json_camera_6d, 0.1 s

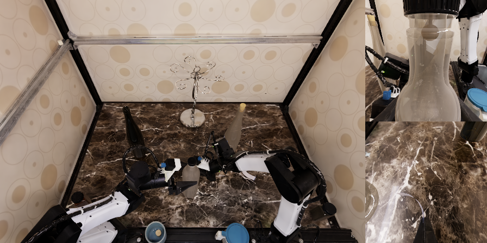R 53 239 904, -80 41 43, -5 -76 65, 1. L 32 191 715, 99 -12 12, 17 77 -62, 64. Camera 899, 0 -63 -77
{"right": {"position": [0.053, 0.239, 0.904], "rotation": [-0.592, -0.498, -0.634, -0.049, -0.762, 0.645], "gripper": 0.001}, "left": {"position": [0.032, 0.191, 0.715], "rotation": [0.017, -0.632, -0.774, 0.168, 0.765, -0.621], "gripper": 0.064}}

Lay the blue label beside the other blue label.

{"right": {"position": [0.055, 0.233, 0.895], "rotation": [-0.572, -0.500, -0.650, -0.067, -0.762, 0.644], "gripper": 0.000}, "left": {"position": [0.032, 0.191, 0.715], "rotation": [0.017, -0.633, -0.774, 0.168, 0.765, -0.621], "gripper": 0.023}}
